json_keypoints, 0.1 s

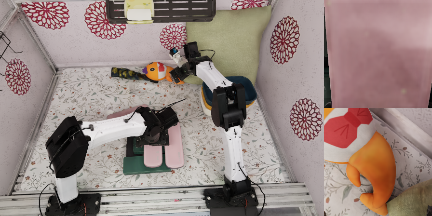R 591 -151 117, 60 26 -76, 58 -79 19, 93. L 225 -5 70, 21 0 -98, 2 -100 0, 84. Camera -139 -30 838, 57 -2 -82, -4 -100 0
{"right": {"points": [519.5, -181.5, 208.3, 558.6, -105.9, 106.6, 623.8, -195.3, 127.6]}, "left": {"points": [199.9, -5.2, 187.4, 225.6, -56.8, 70.0, 223.5, 47.3, 70.0]}}

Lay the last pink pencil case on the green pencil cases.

{"right": {"points": [519.5, -181.6, 208.2, 558.3, -105.7, 106.5, 624.0, -195.5, 127.7]}, "left": {"points": [199.7, -0.1, 220.3, 222.3, -55.5, 102.3, 223.1, 55.8, 102.7]}}
